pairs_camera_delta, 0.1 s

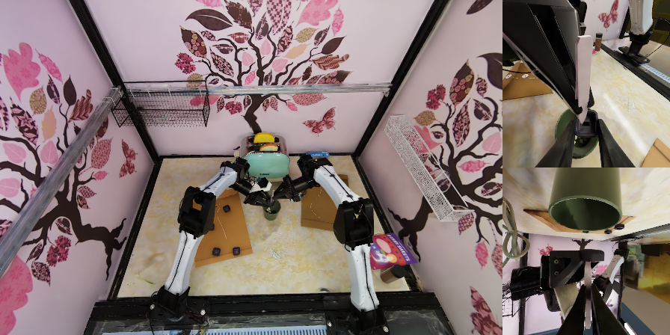R 97 117 869, -88 43 18, 25 77 -59, 9. L 70 145 901, 85 53 8, -38 69 -61, 30. Camera 907, 0 -65 -76

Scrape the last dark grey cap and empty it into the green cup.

R: position x=-6 y=-8 z=-1 rotation rx=+3.9 ry=-1.8 rz=+0.9 grip=-9 | L: position x=+1 y=-1 z=-2 rotation rx=+0.2 ry=+0.4 rz=-0.4 grip=-11
